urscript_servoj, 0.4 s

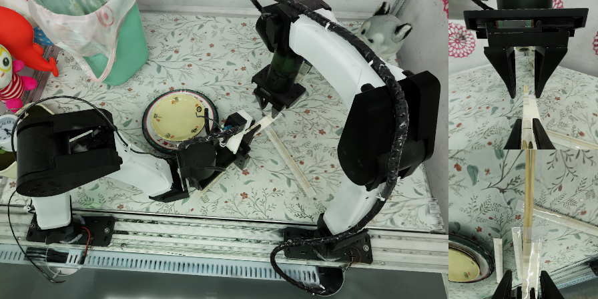R joints 24 104 90 -82 -8 63, 285 -156 141, -8 8 -99, -64 -77 -1, 28. L joints -70 115 42 69 -29 0, 240 -118 128, 75 -66 -6, -66 -75 -3, 13. Camera -98 -76 717, 43 3 -90, 6 -100 -1
servoj([0.4150, 1.8134, 1.5795, -1.4240, -0.1319, 1.1059]) # right
rq_move(176) # right
servoj([-1.2192, 2.0157, 0.7258, 1.2111, -0.5032, -0.0075]) # left
rq_move(220) # left

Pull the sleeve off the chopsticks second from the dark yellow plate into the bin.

servoj([0.4149, 1.8188, 1.5773, -1.4207, -0.1127, 1.1111]) # right
rq_move(170) # right
servoj([-1.2190, 2.0103, 0.7340, 1.2458, -0.5205, -0.0116]) # left
rq_move(255) # left
